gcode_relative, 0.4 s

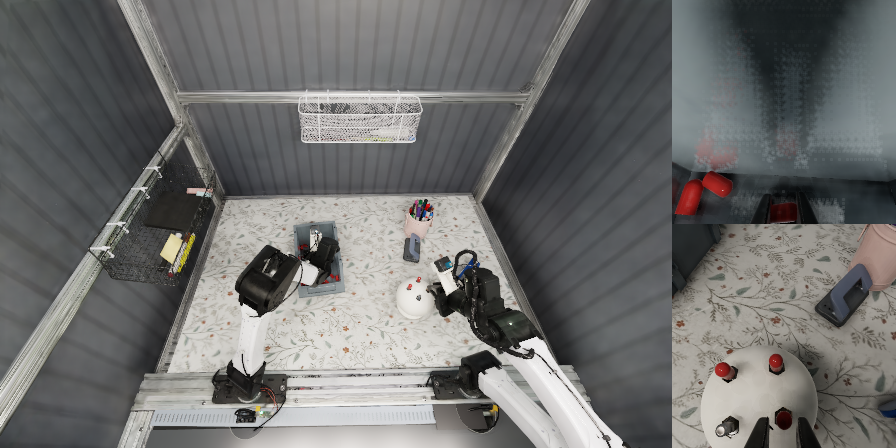R 221 -221 158, 69 32 -65, 44 -90 4, 17. L 470 135 15, 84 16 -51, 18 -98 -1, 18. Camera -139 62 887, 64 0 -77, -2 -100 -1

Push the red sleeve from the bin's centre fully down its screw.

T1 G91 G1 X3.8 Y3.3 Z-0.2 A0.1 B0.3 C0.0 S16.3
T2 G91 G1 X0.0 Y0.0 Z0.0 A0.0 B0.0 C0.0 S13.3
